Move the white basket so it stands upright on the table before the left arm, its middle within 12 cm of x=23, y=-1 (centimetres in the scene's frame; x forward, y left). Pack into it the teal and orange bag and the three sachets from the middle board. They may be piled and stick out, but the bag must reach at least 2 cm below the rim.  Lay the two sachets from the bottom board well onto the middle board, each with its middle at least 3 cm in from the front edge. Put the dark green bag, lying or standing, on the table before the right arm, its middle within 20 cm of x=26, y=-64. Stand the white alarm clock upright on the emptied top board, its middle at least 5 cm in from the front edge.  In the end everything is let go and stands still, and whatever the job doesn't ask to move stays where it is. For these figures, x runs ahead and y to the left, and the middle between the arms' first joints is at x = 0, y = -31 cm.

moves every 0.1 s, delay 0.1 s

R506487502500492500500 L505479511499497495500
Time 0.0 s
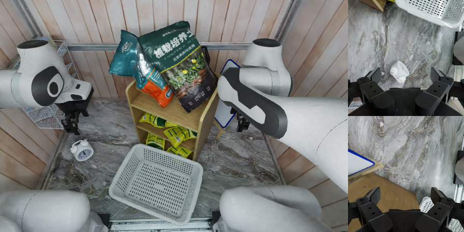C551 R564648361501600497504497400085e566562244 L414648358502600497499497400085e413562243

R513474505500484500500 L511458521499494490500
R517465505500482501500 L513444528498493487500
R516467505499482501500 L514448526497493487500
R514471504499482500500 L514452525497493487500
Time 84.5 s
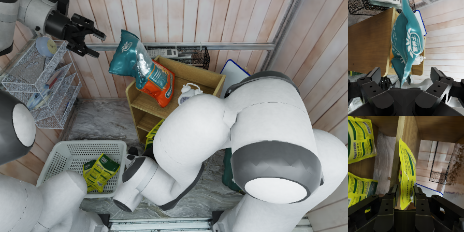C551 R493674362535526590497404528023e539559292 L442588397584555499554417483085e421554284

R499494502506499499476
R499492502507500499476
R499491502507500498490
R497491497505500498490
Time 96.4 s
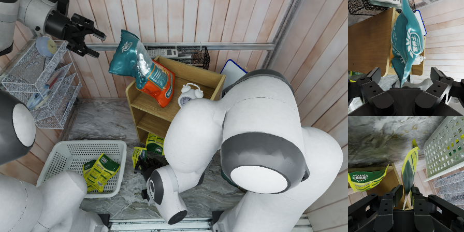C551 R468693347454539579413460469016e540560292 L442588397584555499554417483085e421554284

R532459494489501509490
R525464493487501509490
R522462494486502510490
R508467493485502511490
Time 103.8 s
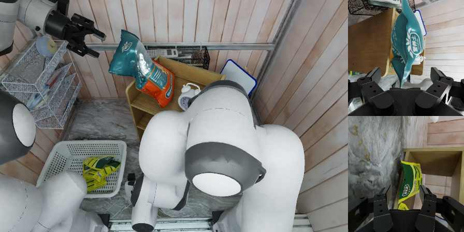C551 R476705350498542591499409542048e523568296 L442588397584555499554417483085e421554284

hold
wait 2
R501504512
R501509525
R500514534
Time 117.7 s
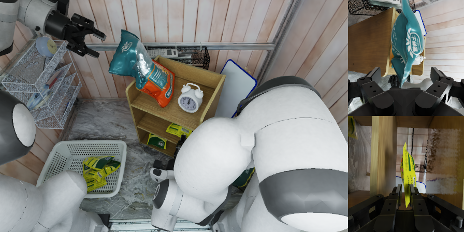C551 R513667356524501597497400502013e544557284 L442588397584555499554417483085e421554284

R500503502500501500515
R499501499500501500515
R497498496500500500523
R498498493500500499514
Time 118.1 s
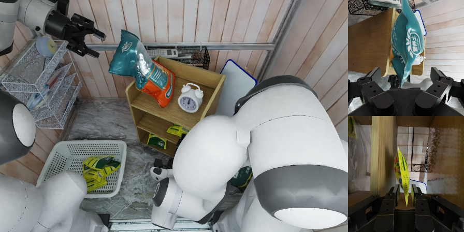C551 R513668357524501597497400502026e543557285 L442588397584555499554417483085e421554284

R499498493500500499505
R499499495
hold
hold
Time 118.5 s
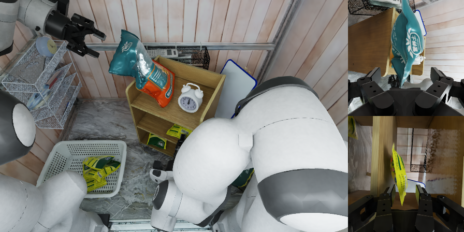C551 R513667355524500597496400501036e544557284 L442588397584555499554417483085e421554284

hold
R497498485
R493496472
R488498466499499496500
R488503473497498491500
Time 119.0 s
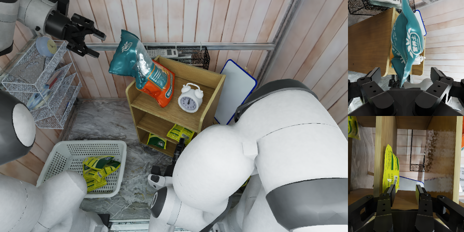C551 R511666348523500597495400502036e544557282 L442588397584555499554417483085e421554284

R490511489495497486500
R491513498495496483500
R490514503494496483500
R489514504494496483500
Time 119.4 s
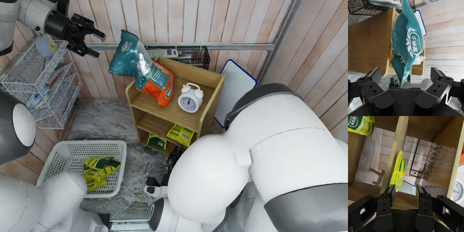C551 R507670343519502598473404507036e541558281 L442588397584555499554417483085e421554284

R489514504494495483500
R490515503494495483500
R491515503494496483500
R489513504494496483500
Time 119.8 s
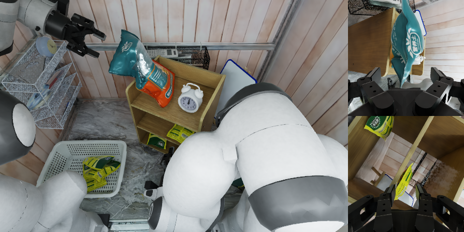C551 R503675344513506599449415512036e537559283 L442588397584555499554417483085e421554284

R488514506494496483500
R489514507494496483500
R488515509494496483495
R487515510493496483495
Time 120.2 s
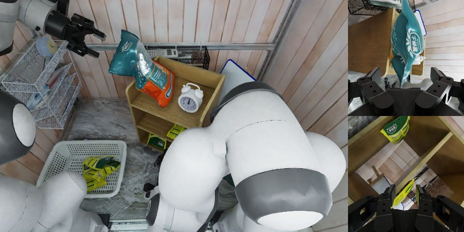C551 R499680346510511599428432515035e535560285 L442588397584555499554417483085e421554284

R486514513493497483494
R485513514494498483500
R484514516494498483494
R484515518493498482500
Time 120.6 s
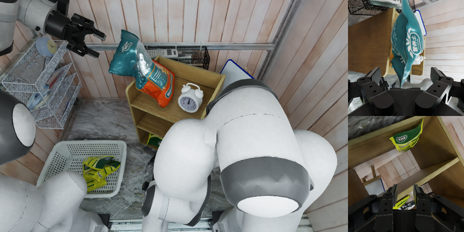C551 R493685351509518598413454517027e532562289 L442588397584555499554417483085e421554284

R484514522493499482492
R483512523493499483495
R483513520494499484491
R486511517495499487495
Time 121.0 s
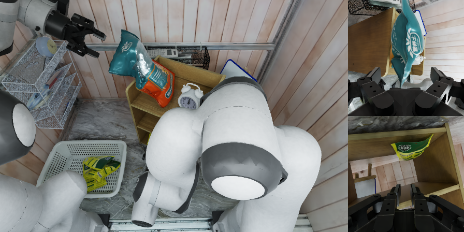C551 R487689359513524596404480518018e528564295 L442588397584555499554417483085e421554284

R489509514496500489495
R493506508497500494500
R495505507498500496495
R496506506498500495495
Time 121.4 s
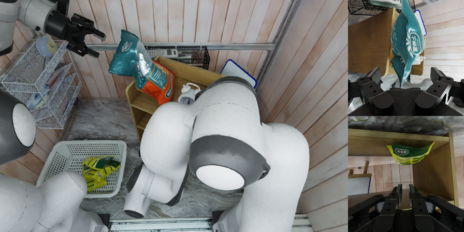C551 R483691364516527595402494518013e525567298 L442588397584555499554417483085e421554284

R495507508498500494500
R495506507497500495500
R496505506498500496500
R496504506498500496500
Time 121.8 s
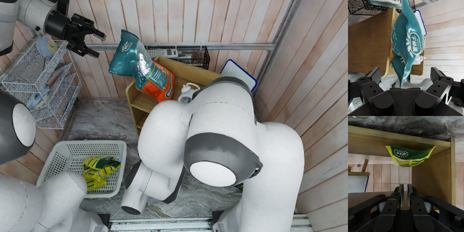C551 R481693366517528594402502518008e524568300 L442588397584555499554417483085e421554284

R496506506498500496500
R497506504498500497500
R499503502
R500502501
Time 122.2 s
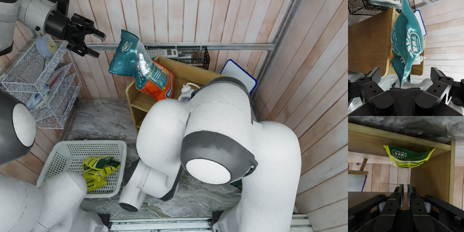C551 R480694368518529594402507517008e523569301 L442588397584555499554417483085e421554284

R500502500
R500502500
R500502500
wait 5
R501505513
R501510525
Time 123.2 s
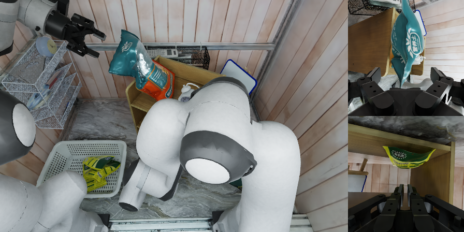C551 R480694369519529594402507517008e522570302 L442588397584555499554417483085e421554284

R502513534
R503512532
R503509528
R504509528
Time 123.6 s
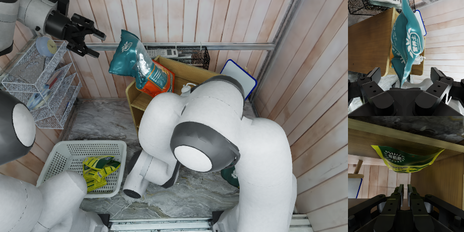C551 R481699381519529594402508518008e520573308 L442588397584555499554417483085e421554284

R504510530
R504509527
R501505517
R501504513
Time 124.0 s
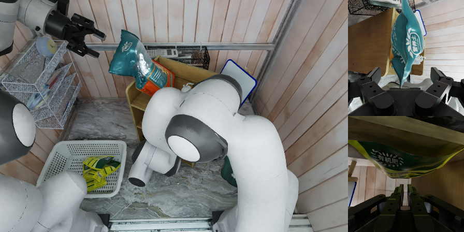C551 R484703392519530594402508518008e520576313 L442588397584555499554417483085e421554284

R500504512
R502505514
R501504512
R500501506
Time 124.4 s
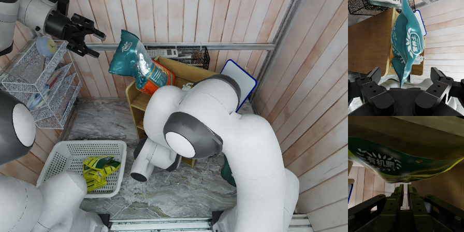C551 R484704397519529594402508518008e519578315 L442588397584555499554417483085e421554284

R499501504
R500502505
R501503507
R501503508
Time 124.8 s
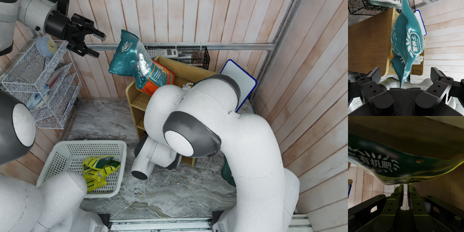C551 R485705400519529594402508518008e519579316 L442588397584555499554417483085e421554284

R501503507
R499501505
R499501502
hold
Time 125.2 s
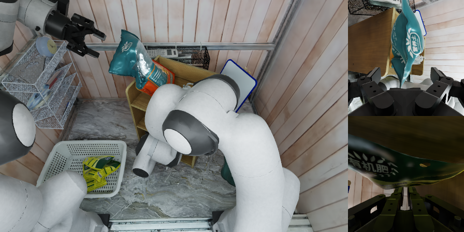C551 R485706402519529594402507518008e519580318 L442588397584555499554417483085e421554284

hold
hold
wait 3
R501501503
R502503506
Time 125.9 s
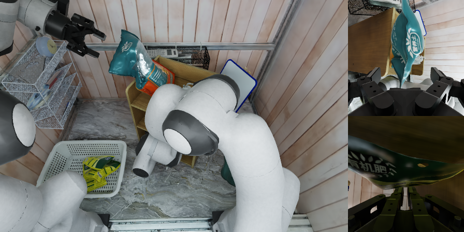C551 R485706402519529594402507517008e519580318 L442588397584555499554417483085e421554284

R501503506
R499503502
R498502497
R498501493
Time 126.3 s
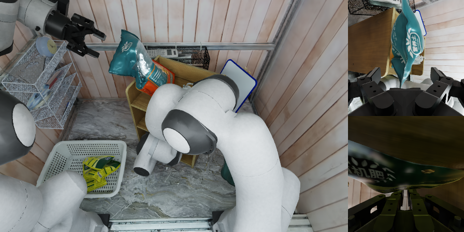C551 R485707404518529594402507517008e518581319 L442588397584555499554417483085e421554284

R498501489
R497501487
R497501487
R499501493
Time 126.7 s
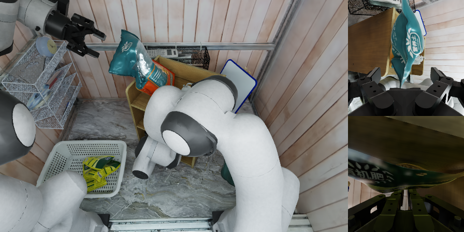C551 R484707400518529594402507517008e518581318 L442588397584555499554417483085e421554284

R500500493
R499500491
R498500488
R498501487
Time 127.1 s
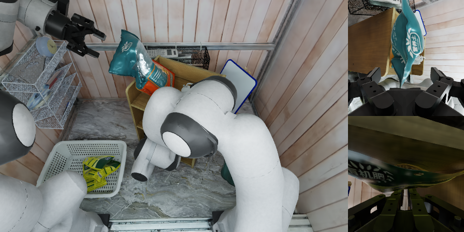C551 R483707398518529594402507517008e518580317 L442588397584555499554417483085e421554284

R498501488
R499501488
R499501489
R499501489
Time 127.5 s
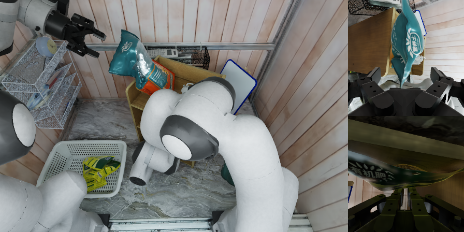C551 R482707394518529594402507517008e517580315 L442588397584555499554417483085e421554284

R499501491
R499501491
R499501491
R499501491
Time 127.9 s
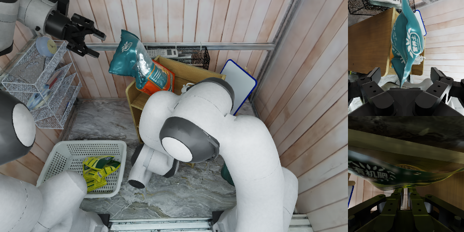C551 R482707391518529594402507517008e516580314 L442588397584555499554417483085e421554284

R500501494
R501501497
R501501498
R501501498
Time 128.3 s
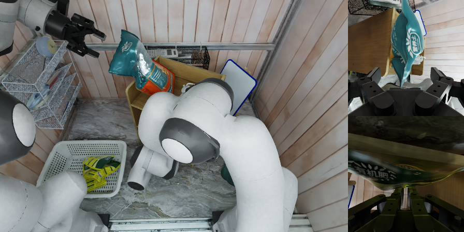C551 R481707390518529594402507517008e516579313 L442588397584555499554417483085e421554284

R501501498
R501501498
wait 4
R499493494
R498486488
R495482477
R494483471
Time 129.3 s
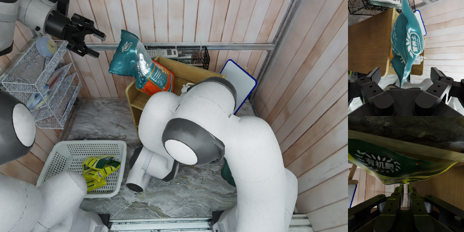C551 R481704386518530593402507517008e518577311 L442588397584555499554417483085e421554284

R495485468502500502500
R496486469502500505500
R500487473501501512508
R503490477501502517508
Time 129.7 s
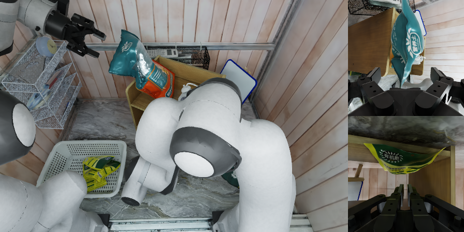C551 R479699372517531594402500517010e520572304 L442588397584555499554417483085e421554284

R505492481501501518512
R505494482502501518507
R503494483502501519512
R503493483502501519507
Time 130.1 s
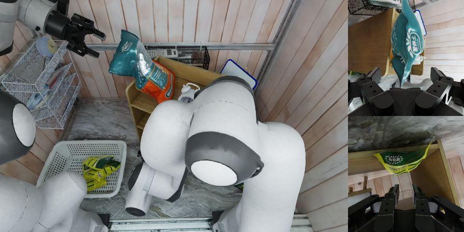C551 R481697363511534594406474520025e525567299 L442588397584555499554417483085e421554284

R503493484502501519510
R504493484502501519506
R502496484501502519512
R501497485501502519507
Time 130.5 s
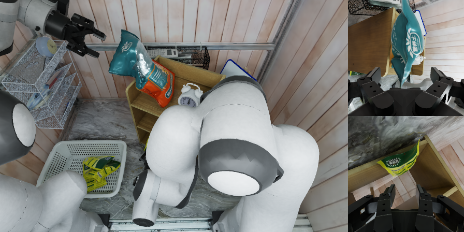C551 R482695355504534594418448522037e528564295 L442588397584555499554417483085e421554284

R499499488501504519509
R500501489501505518500
R498503491500506518500
R496506492500506518500
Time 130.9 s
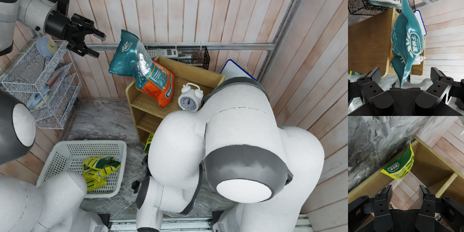C551 R483696350500535594437428528046e529564293 L442588397584555499554417483085e421554284

R495508495499507517500
R493510496499508517500
R492510497499508517500
R492511496499508517500
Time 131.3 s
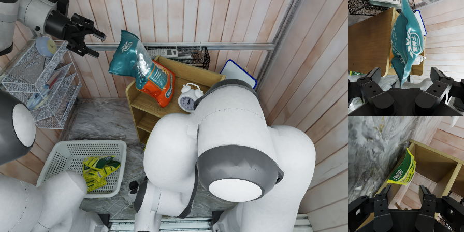C551 R481700347501538593461415535046e526565294 L442588397584555499554417483085e421554284

R494510497499508515500
R494507498499507513500
R495505499499505510500
R496502500500502505500
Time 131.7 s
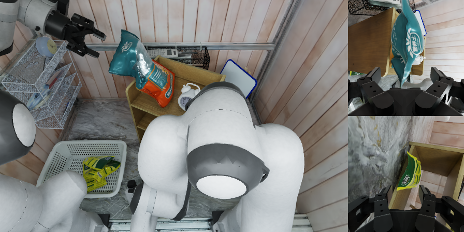C551 R480704345503541591484410541046e522568296 L442588397584555499554417483085e421554284

R496503500500502505500
R495504500500504508500
R495506499500504509500
R496505499500504508500
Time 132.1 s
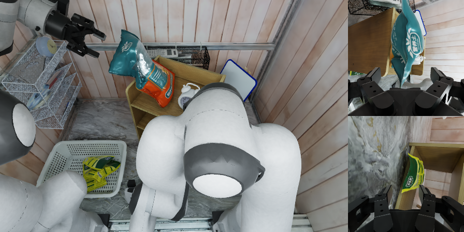C551 R479706344504542591495409542046e521569296 L442588397584555499554417483085e421554284

R497502500500502505500
R497499501
R497498502
R497498502
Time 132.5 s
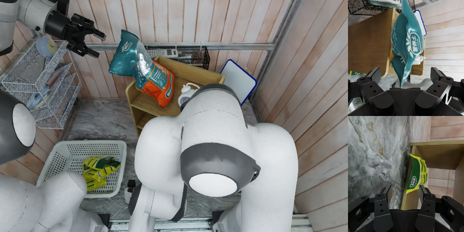C551 R478708343504543590501410543046e520570297 L442588397584555499554417483085e421554284

R498498502
R498498502
R499498502
R499499502
R499499501
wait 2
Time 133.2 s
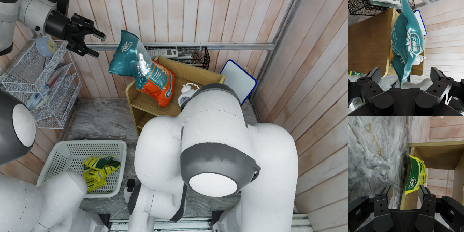C551 R478707344504542590502409542046e520570297 L442588397584555499554417483085e421554284

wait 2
R499503512500504500500
R499506524500508500500
R499511532500508499500
R500513529500505499500
R501510524
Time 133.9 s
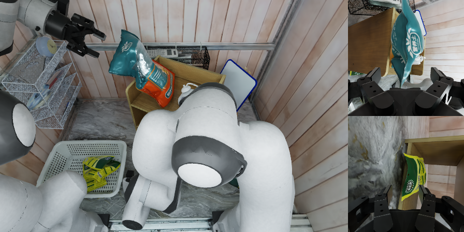C551 R478710354512542590505409542046e518573301 L442588397584555499554417483085e421554284

R502508523
R502505520
R502504515
R501502511
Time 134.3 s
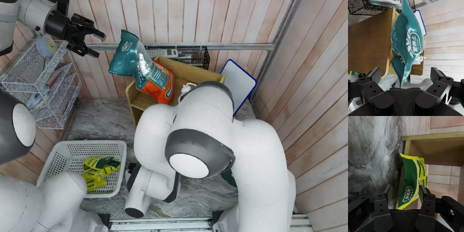C551 R479712362513542590505409542046e517575305 L442588397584555499554417483085e421554284

R501502512
R502503513
R501502514
R500501508
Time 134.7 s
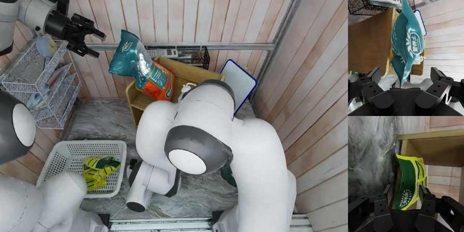C551 R479712367512542590505409542046e517575307 L442588397584555499554417483085e421554284

R500500503
R500500498502500500495
R500499497505500500495
R500498496508500499490
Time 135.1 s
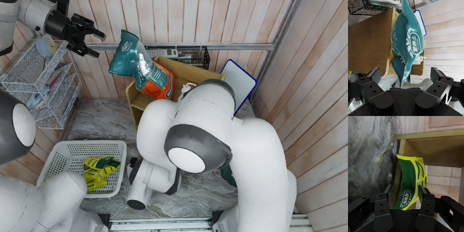C551 R479712368512540591505409540043e517576308 L442588397584555499554417483085e421554284

R500499497508500499493
R499497500508501499487
R500495502509501499492
R500495502508500499469
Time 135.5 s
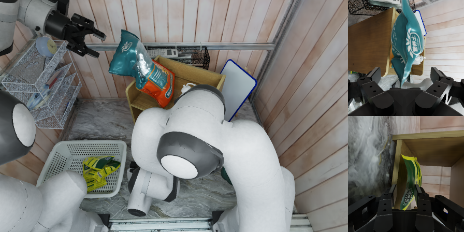C551 R479710367513529595503404529028e513579306 L442588397584555499554417483085e421554284

R501497500506500499475
R500497501503500500478
R500497501501501500485
R500490492500499500485
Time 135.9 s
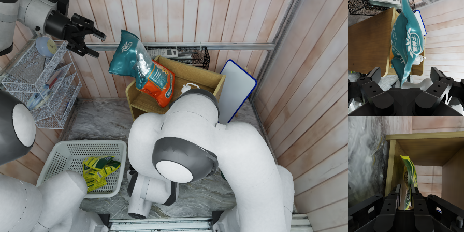C551 R479709368513522597502403522015e511580305 L442588397584555499554417483085e421554284

R500481483501496500485
R500476475501495500490
R501477475502495500490
R501487488
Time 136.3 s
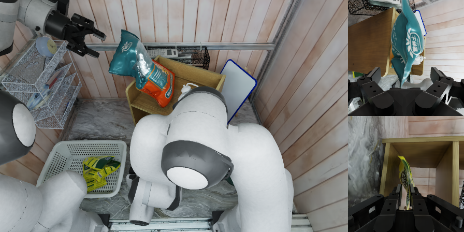C551 R479702361507522597501402522013e514575301 L442588397584555499554417483085e421554284

R501495498
R501500503
R500500502
hold
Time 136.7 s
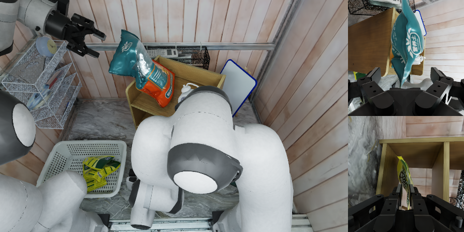C551 R479700359506521598501402521012e516573299 L442588397584555499554417483085e421554284

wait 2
R498495486
R497491472
R497487462499500500490
R498486464
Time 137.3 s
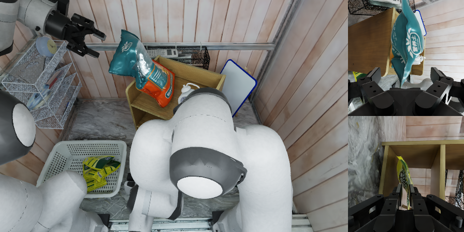C551 R478698352505521598501402521012e516572296 L442588397584555499554417483085e421554284

R498487469
R498488468499500500490
R498486466
R500483467
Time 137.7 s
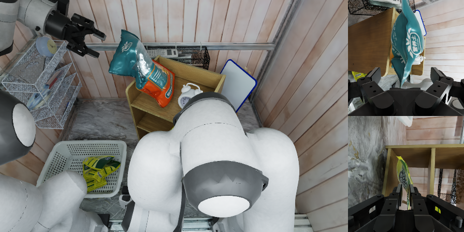C551 R476693338505523597501403523012e519569289 L442588397584555499554417483085e421554284

R503473468503501499490
R505465467504501498490
R512452478507502498490
R517446491509503498490
